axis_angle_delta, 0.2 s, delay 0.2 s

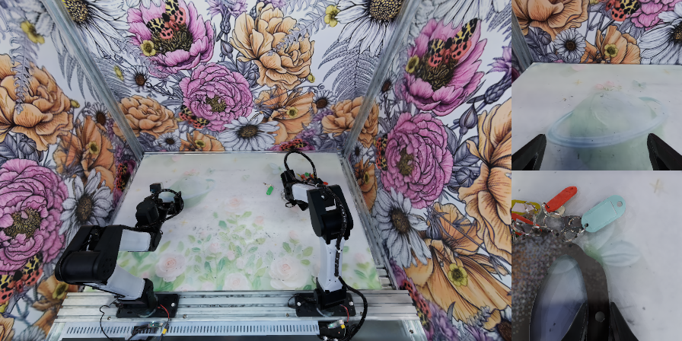R 423 -317 14, 34 -55 -76, -87 -49 -4, 20. L 394 304 110, 97 0 -25, 0 -100 1, 92. Camera -135 -71 885, 65 0 -76, -1 -100 0

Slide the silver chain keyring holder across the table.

right position: -6.0 2.2 0.4; rotation: 0.20 0.10 0.98 2.3; gripper: 0.0
left position: 0.0 0.0 0.0
